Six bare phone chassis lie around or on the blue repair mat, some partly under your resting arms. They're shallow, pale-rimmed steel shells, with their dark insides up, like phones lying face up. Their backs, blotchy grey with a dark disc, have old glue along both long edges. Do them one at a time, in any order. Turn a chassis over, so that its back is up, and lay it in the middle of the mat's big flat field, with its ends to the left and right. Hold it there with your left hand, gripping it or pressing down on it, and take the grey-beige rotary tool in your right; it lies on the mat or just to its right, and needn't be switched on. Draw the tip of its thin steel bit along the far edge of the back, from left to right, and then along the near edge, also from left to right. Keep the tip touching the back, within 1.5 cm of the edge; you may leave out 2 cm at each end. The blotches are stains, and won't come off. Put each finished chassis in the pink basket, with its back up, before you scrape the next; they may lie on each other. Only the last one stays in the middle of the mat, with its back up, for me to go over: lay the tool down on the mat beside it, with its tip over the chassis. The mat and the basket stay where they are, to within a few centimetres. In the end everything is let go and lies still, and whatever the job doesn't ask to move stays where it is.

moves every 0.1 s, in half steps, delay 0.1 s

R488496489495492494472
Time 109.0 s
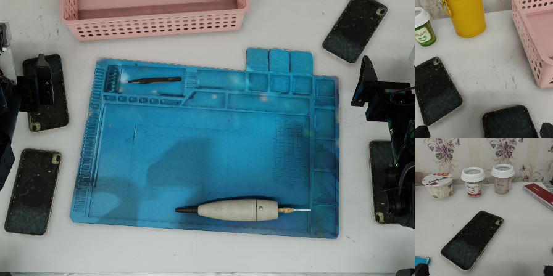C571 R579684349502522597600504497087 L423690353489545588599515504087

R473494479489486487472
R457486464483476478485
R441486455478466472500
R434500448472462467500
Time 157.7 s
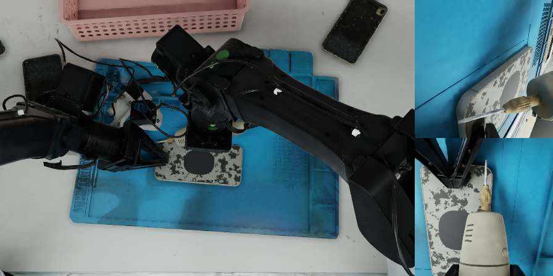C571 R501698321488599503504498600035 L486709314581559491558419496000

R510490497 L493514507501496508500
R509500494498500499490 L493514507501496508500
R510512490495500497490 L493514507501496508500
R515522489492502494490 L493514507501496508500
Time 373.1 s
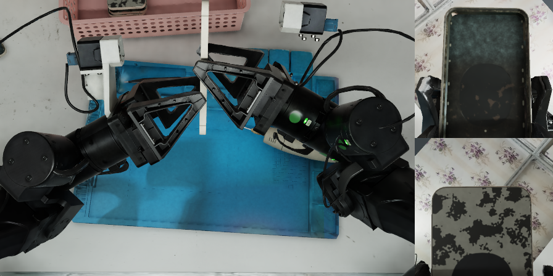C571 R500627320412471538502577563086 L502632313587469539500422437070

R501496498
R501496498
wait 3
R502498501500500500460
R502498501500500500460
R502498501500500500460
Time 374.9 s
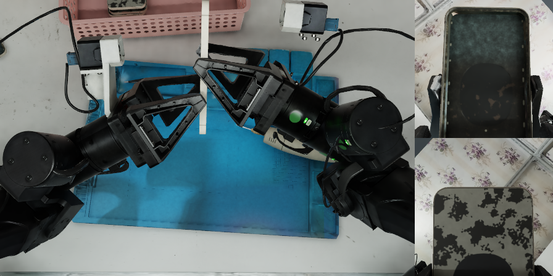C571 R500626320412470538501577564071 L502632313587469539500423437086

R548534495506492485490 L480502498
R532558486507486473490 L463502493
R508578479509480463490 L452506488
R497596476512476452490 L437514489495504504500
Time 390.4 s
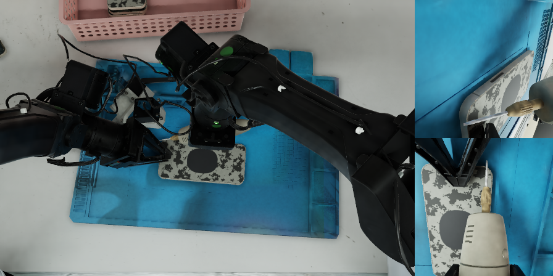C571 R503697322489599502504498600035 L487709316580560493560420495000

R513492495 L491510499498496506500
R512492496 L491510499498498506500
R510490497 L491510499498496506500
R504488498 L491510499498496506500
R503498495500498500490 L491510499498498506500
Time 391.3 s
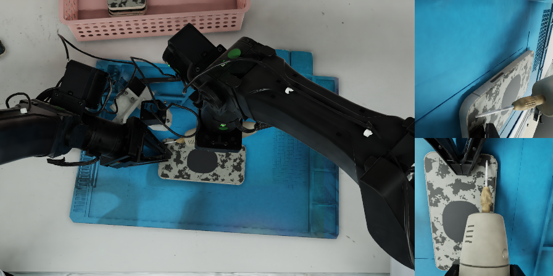C571 R506698321489599501505500600035 L487709316580560493560420495000

R533518492495506494490 L491510499498496506500
R544516490493508493490 L491510499498498506500
R554516487493508490490 L491510499498496506500
R556514486493510490490 L491510499498496506500
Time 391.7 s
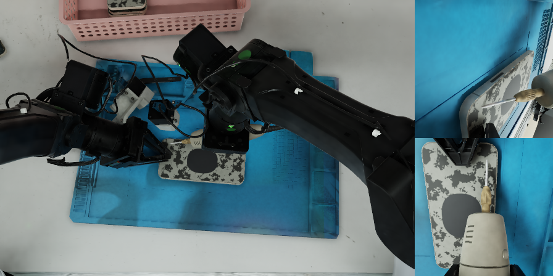C571 R509698320488599500508501600035 L487709316580560493560420495000

R556512483493510490490 L491510499498496506500
R556512483493508490490 L491510499498496506500
R556510483493508490490 L491510499498498506500
R554510482493508490490 L491510499498496506500
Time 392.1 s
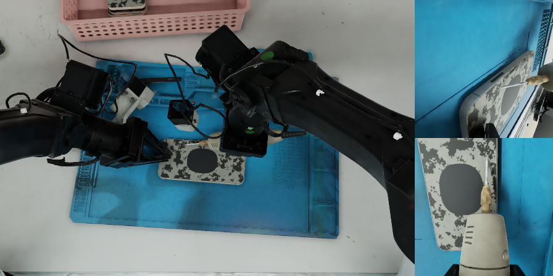C571 R517699319489599499513503599035 L487709316580560493560420495000

R554510482493510490490 L491510499498496506500
R553510481493510490490 L491510499498496506500
R553510481493510490490 L491510499498498506500
R553508481494510491490 L491510499498496506500
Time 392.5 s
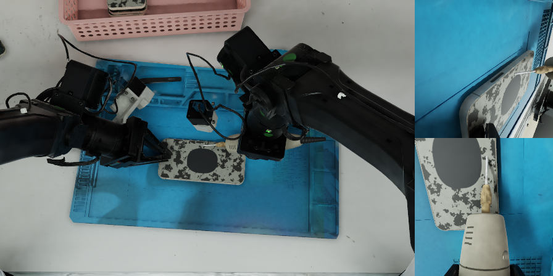C571 R524699318491600498518504598035 L487709316580560493560420495000

R554508479494510491490 L491510499498496506500
R554508479494512491490 L491510499498496506500
R550508482493512493490 L491510499498498506500
R550508482493512493490 L491510499498498506500
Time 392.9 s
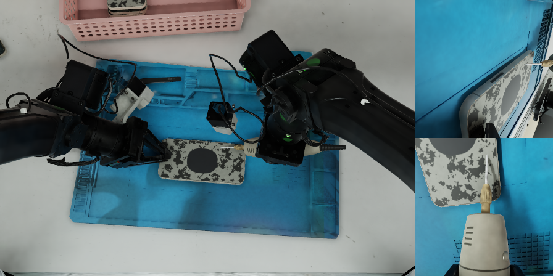C571 R532699316493600498524504597035 L487709316580560493560420495000

R548508480493512493490 L491510499498496506500
R539488479501510498490 L491510499498496506500
R531468478508506503490 L491510499498496506500
R491466471509494501490 L491510499498498506500
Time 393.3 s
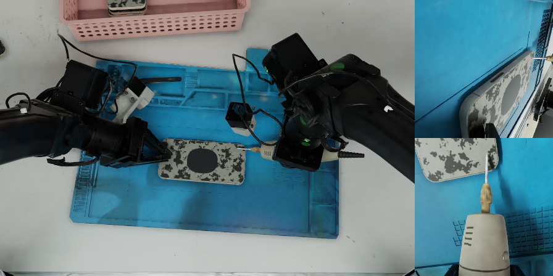C571 R537698314493600499529504596035 L487709316580560493560420495000

R453474469507484497490 L491510499498496506500
R434494468500478493490 L491510499498496506500
R420496468499478492490 L491510499498496506500
R420496475499480492490 L491510499498498506500
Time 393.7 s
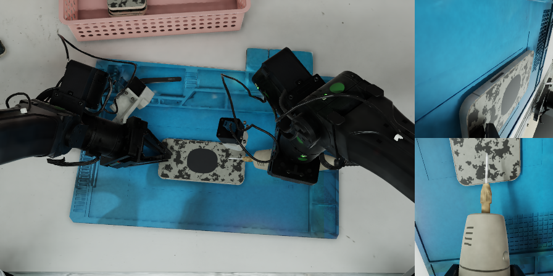C571 R530692308492600503517499598035 L487709316580560493560420495000

R423498477500482490490 L491510499498496506500
R420502482500484490490 L491510499498496506500
R419504486500484490490 L491510499498496506500
R420508492499486492490 L491510499498496506500
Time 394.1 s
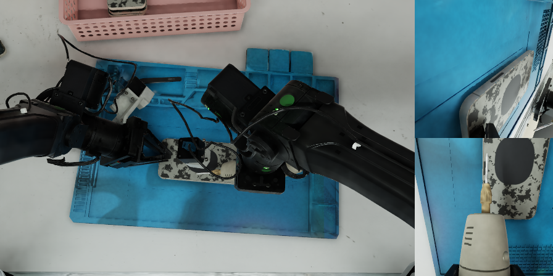C571 R517691304494600503504497600035 L487709316580560493560420495000

R424512500499490494490 L491510499498498506500
R432514506499492494490 L491510499498496506500
R439516506501494496490 L491510499498496506500
R447516506501496496490 L491510499498498506500
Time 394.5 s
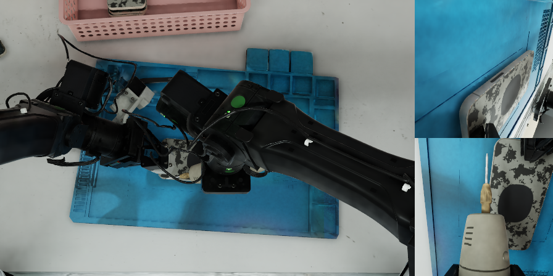C571 R506691305494600504497496600035 L487709316580560493560420495000

R456516503 L491510499498498506500
R462516505498498496490 L491510499498496506500
R468516504 L491510499498496506500
R472516502498498496490 L491510499498496506500
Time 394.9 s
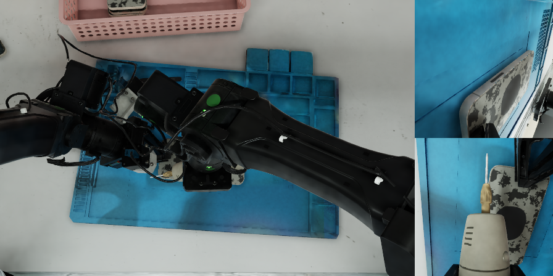C571 R501692306493600504495496600035 L487709316580560493560420495000

R473516500 L491510499498498506500
R472516497 L491510499498498506500
R471516499498498496490 L491510499498496506500
R474518499 L491510499498496506500
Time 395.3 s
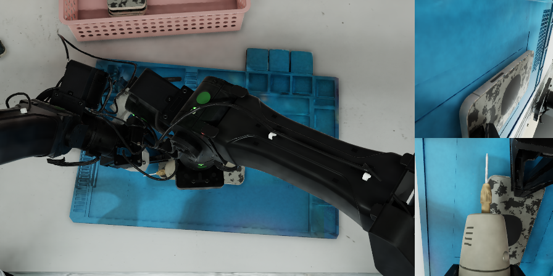C571 R498692307493600504494495600035 L487709316580560493560420495000

R480518498 L491510499498498506500
R485516497 L491510499498496506500
R488516496 L491510499498496506500
R488514496 L491510499498496506500
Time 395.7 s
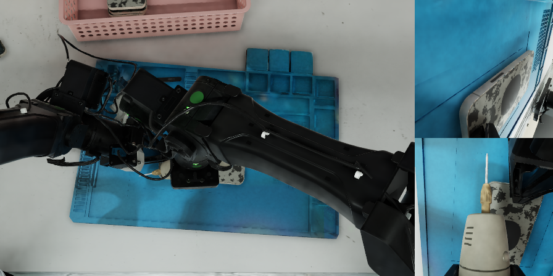C571 R497692307493600504494495600035 L487709316580560493560420495000

R488516496 L491510499498496506500
R488516496 L491510499498496506500
R491514496 L491510499498498506500
R496508499 L491510499498496506500
L491510499498496506500
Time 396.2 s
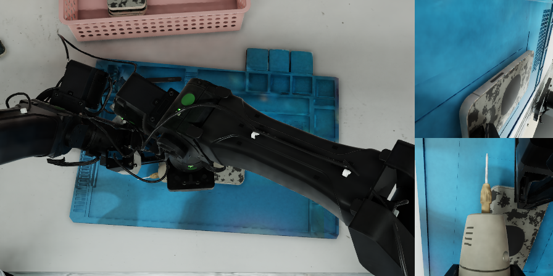C571 R495694306495600503493497600035 L487709316580560493560420495000

L491510499498496506500
L491510499498496506500
L491510499498496506500
L491510499498498506500
R526506509500506497490 L491510499498496506500
R552510517496512495490 L491510499498496506500
R556512515497512493490 L491510499498496506500
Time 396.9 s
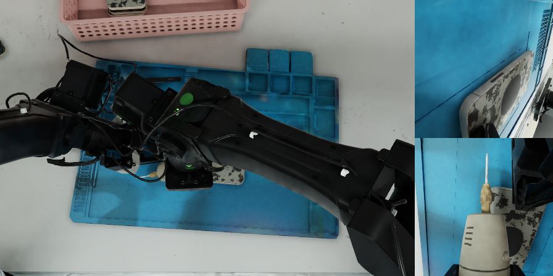C571 R496695306495600503494497600035 L487709316580560493560420495000

R551506514496512495490 L491510499498498506500
R527492507 L491510499498496506500
R514488500 L491510499498496506500
R512488496 L491510499498496506500
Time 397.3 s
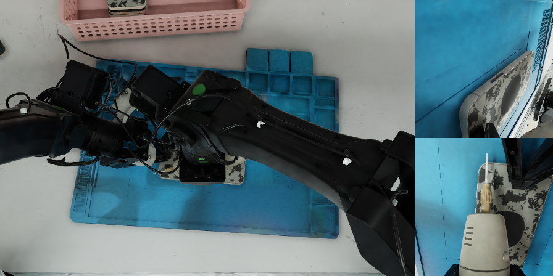C571 R501697309499600501499499600035 L487709316580560493560420495000

R512488496 L491510499498498506500
R512488496 L491510499498496506500
R512488496 L491510499498496506500
R511488498 L491510499498496506500
R507490500 L491510499498496506500
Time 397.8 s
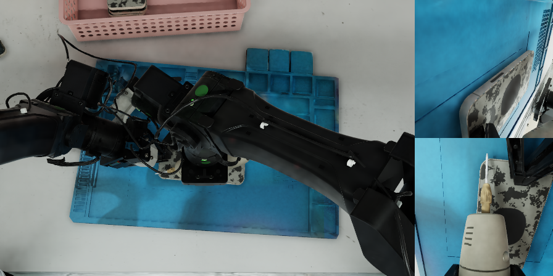C571 R502696308499600502500498600035 L487709316580560493560420495000

R508502499498500499490 L491510499498496506500
R512516496496500495490 L491510499498498506500
R518522496495502494490 L491510499498498506500
R522526496493502493490 L491510499498496506500
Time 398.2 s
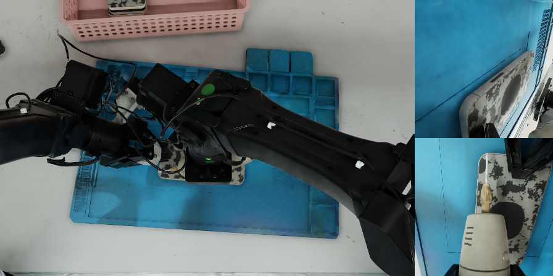C571 R504696308499600501501499600035 L487709316580560493560420495000

R527522497495504494490 L491510499498496506500
R531516495495504494490 L491510499498496506500
R539514491495504494490 L491510499498496506500
R551512487494506491490 L491510499498496506500
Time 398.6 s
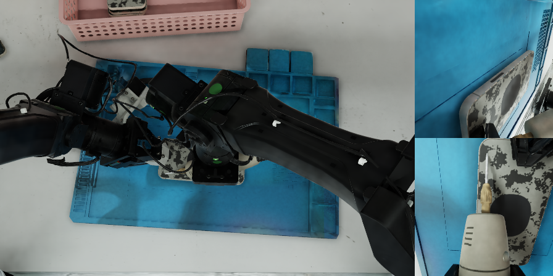C571 R507698308499600499503501600035 L487709316580560493560420495000

R556510486495506489490 L491510499498498506500
R556508486495506489490 L491510499498498506500
R554508487495506489490 L491510499498496506500
R554508487495506489490 L491510499498496506500
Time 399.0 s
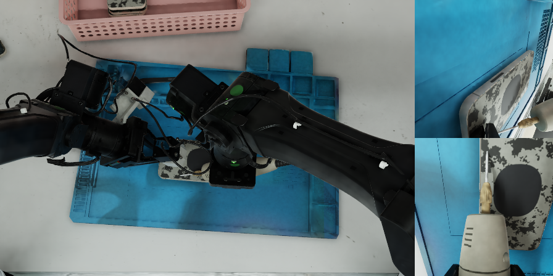C571 R513698306501600497507503600035 L487709316580560493560420495000

R554506487495506489490 L491510499498496506500
R555506485495506489490 L491510499498496506500
R555506485494508491490 L491510499498496506500
R553506484494508491490 L491510499498498506500
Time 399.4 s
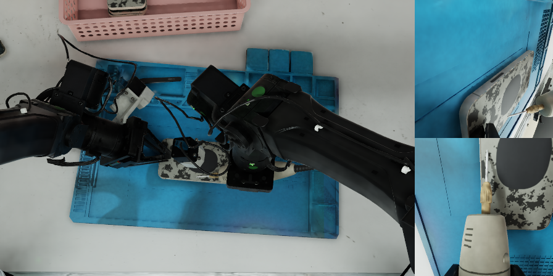C571 R521698305502600496512504599035 L487709316580560493560420495000

R553506484496508492490 L491510499498498506500
R552506483496508492490 L491510499498496506500
R552506483496508492490 L491510499498496506500
R549506486496508492490 L491510499498496506500
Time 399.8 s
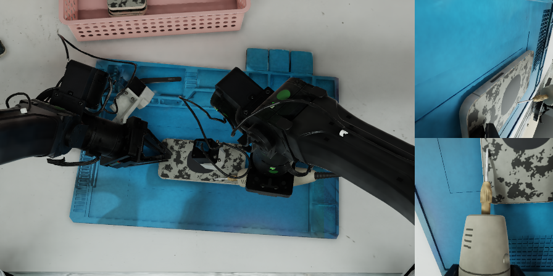C571 R529698303503600495518505598035 L487709316580560493560420495000

R549506486496508492490 L491510499498496506500
R550506484496508492490 L491510499498498506500
R544486483503506500490 L491510499498496506500
R536468481511504505490 L491510499498498506500
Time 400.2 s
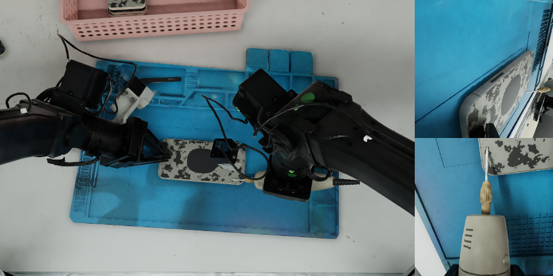C571 R536698301504600494523505597035 L487709316580560493560420495000

R523476506516504519490 L491510499498496506500
R510498534514504529490 L491510499498496506500
R502524556510506534490 L491510499498496506500
R488534565511502540490 L491510499498498506500
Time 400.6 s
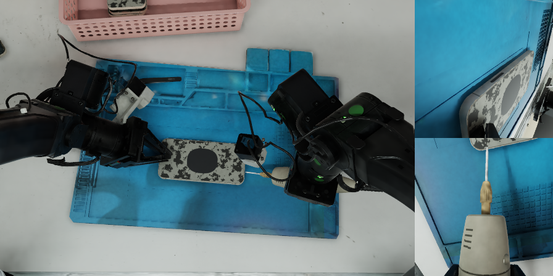C571 R542695303493600502531500595035 L487709316580560493560420495000

R476532569515498545490 L491510499498496506500
R471530575518496550490 L491510499498496506500
R470534570518494547490 L491510499498496506500
R469538561515494540490 L491510499498496506500
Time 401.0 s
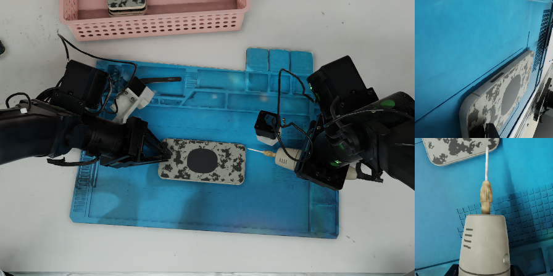C571 R542700312473596509536501593035 L487709316580560493560420495000

R468536548513492534490 L491510499498496506500
R470530542512492528490 L491510499498498506500
R474520536511492523490 L491510499498498506500
R478518531509492519490 L491510499498496506500
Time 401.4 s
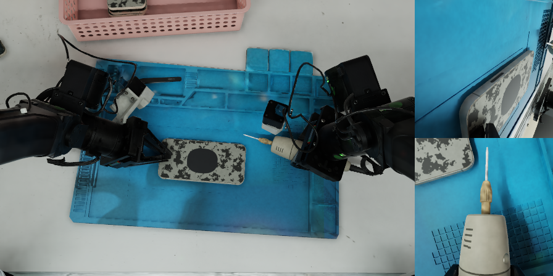C571 R541705317462592513536502593035 L487709316580560493560420495000

R480516525508494516490 L491510499498496506500
R483520520507494515490 L491510499498496506500
R484522518505494513490 L491510499498496506500
R486522520505496513490 L491510499498496506500
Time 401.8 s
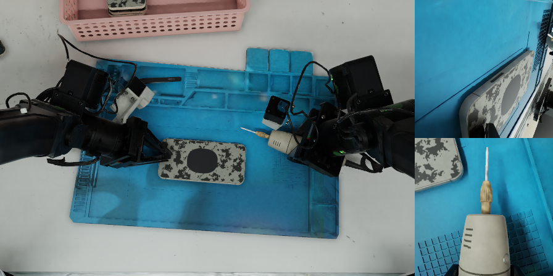C571 R540707320457589515536501593035 L487709316580560493560420495000

R484522518505496513490 L491510499498496506500
R485516514505494511490 L491510499498498506500
R485510511503494510490 L491510499498498506500
R487508508503494507490 L491510499498496506500
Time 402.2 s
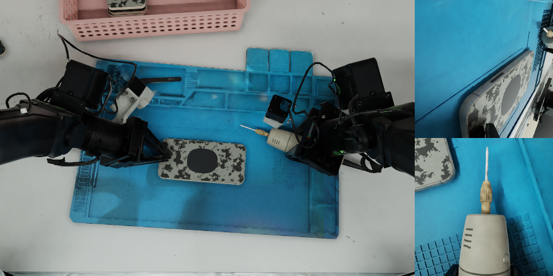C571 R540709321455588517537501593035 L487709316580560493560420495000

R488508506501494506490 L491510499498496506500
R489508505501494506490 L491510499498498506500
R489510505501494506490 L491510499498498506500
R492506504499496504490 L491510499498496506500
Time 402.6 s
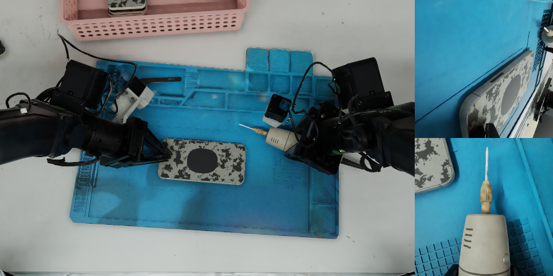C571 R539710322453587516536502593035 L487709316580560493560420495000

R495502504 L491510499498496506500
R496500502 L491510499498498506500
R498500503 L491510499498496506500
R498500503 L491510499498496506500
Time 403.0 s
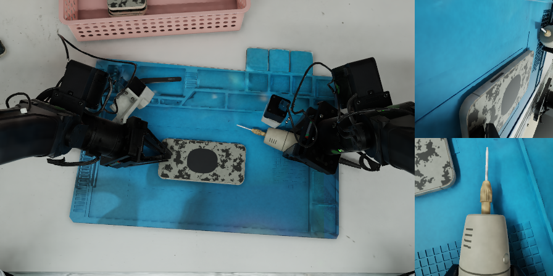C571 R539710322452586516535502594035 L487709316580560493560420495000

L491510499498496506500
R498500503500500500524 L491510499498496506500
R498500503500500500524 L491510499498496506500
R499500502501500498522 L491510499498498506500
R500496503 L491510499498496506500
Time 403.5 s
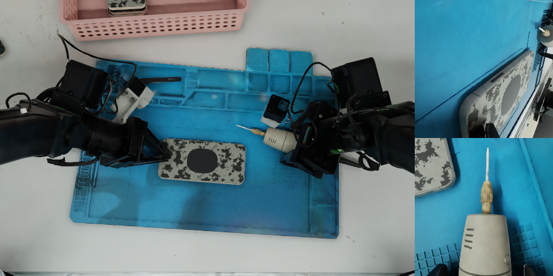C571 R538711322452586515534503594058 L487709316580560493560420495000

R500494503 L491510499498496506500
R502494504 L491510499498496506500
R502466501 L483482500498498506500
R503438500 L473454500498498506500
R514400498501500498528 L472420502508504506540
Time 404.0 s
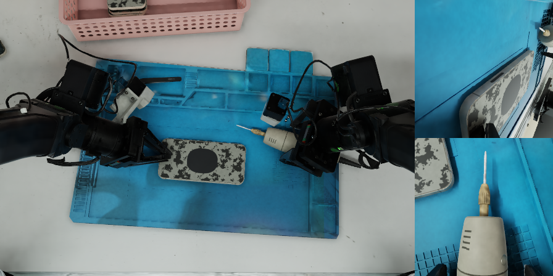C571 R538707323451586516534502594058 L486709316578562493562422495000

R527378493498502499528 L474390499516512502540
R547396479494500498515 L495400497523520495540
R563424466488500496500 L507426490525524493540
R567448457483498496500 L513458482522526493540
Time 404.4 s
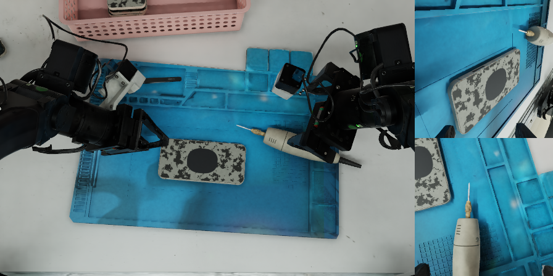C571 R542689327451584523536496593086 L483699319575566496565426485056

R561458455485494497500 L520464482526530494520
R555454461488494499500 L531458490536534491505
R534468466492492501500 L537450497543538489500
R515482469492492501500 L536448501545538488500
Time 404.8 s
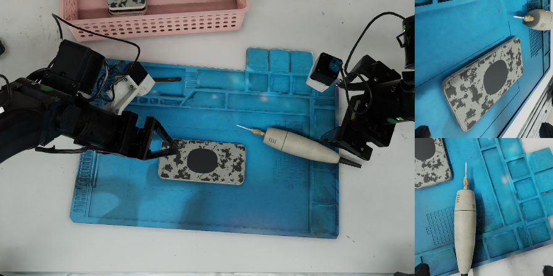C571 R553680325453586520537498593086 L484699316571570493564432466086

R499496470492492501500 L537444504548538488500
R497498476493496503500 L538444502548538488500
R497496483 L538442502548538488500
R498496486 L539442503549540486500
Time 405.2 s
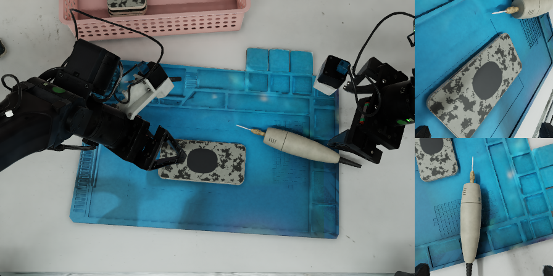C571 R553680323453586517535501594086 L488698315569573494557441442086

R498496489 L540442506549540486500
R499496492 L540442506550540484500
L540440506552540486500
L540440506552540486500
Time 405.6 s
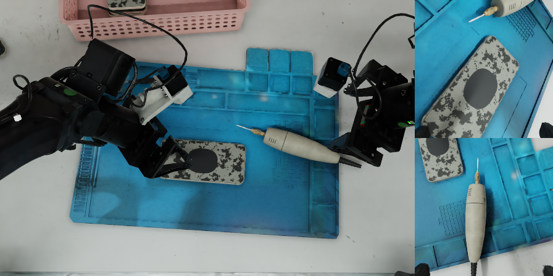C571 R553680321452586516534502594086 L492697315567574496545455423086

L544438507552540486500
L544438507550540484500
L543438506550540484500
L543438506549540486500
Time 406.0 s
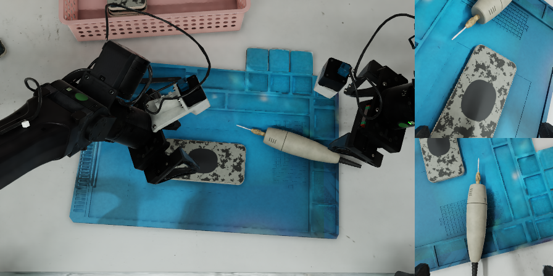C571 R553680321452586516534502594086 L496695316565576499529473408086

L543442506550540484500
L544448507550540484500
L540458506546538484500
L537464504540532485500
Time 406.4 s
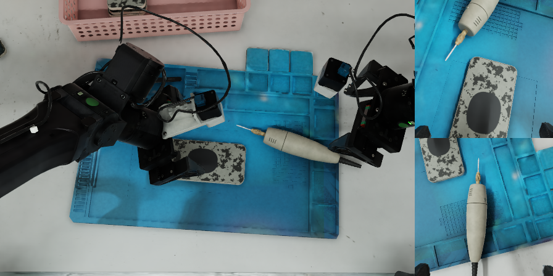C571 R553680321452586516534502594086 L500694316565576503512493401086

L533470502533528484500
L528474498525524486500
L523482495521522488500
L523490492518522488500
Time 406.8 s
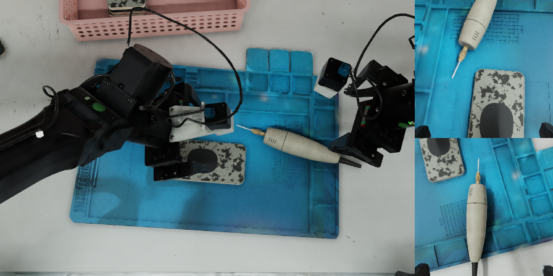C571 R553680321452586516534502594086 L503693318566575507502508400086

L523494489515520489500
L518492488508516489500
L515486489504512488500
L513482489502510487500
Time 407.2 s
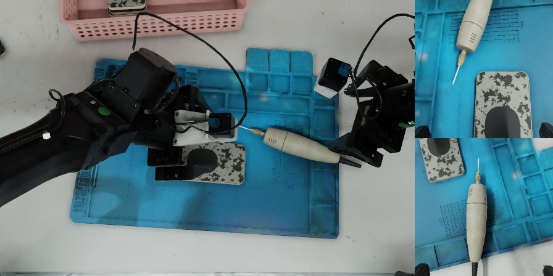C571 R553680321452586516534502594086 L504695318566575508496515401086

L513480489499508487500
L512482487499508487500
L511482488498506489500
L509482487497506490500
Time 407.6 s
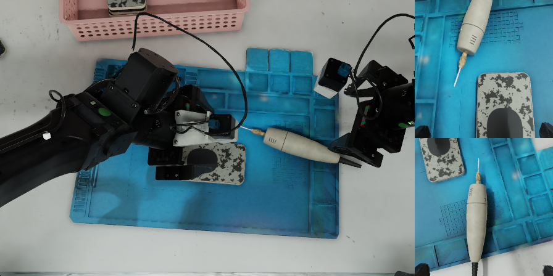C571 R553680321452586516534502594086 L504695317567574508495515401086

L509482491499504492500
L506484495500502493500
L504486498
L501490498
